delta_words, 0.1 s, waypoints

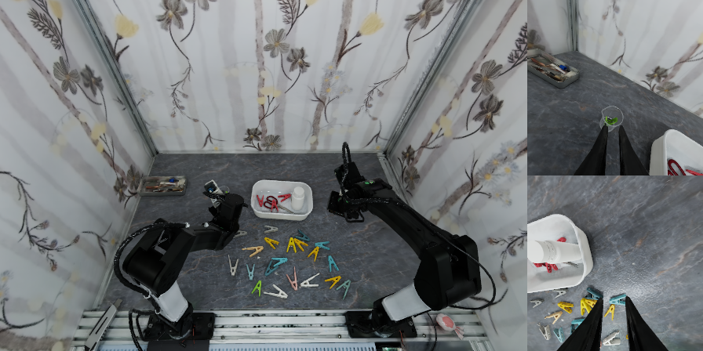R 256 753 460, -7 94 33, 94 17 -28, 29. L -157 772 541, -29 32 91, 87 -31 38, 15. Camera 891, 0 77 64, 100 0 0

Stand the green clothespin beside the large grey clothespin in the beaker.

R up 1 tipaway 0 open 1 L right 2 up 13 near 16 tipaway 1 ccw 1 tipright 1 open 1
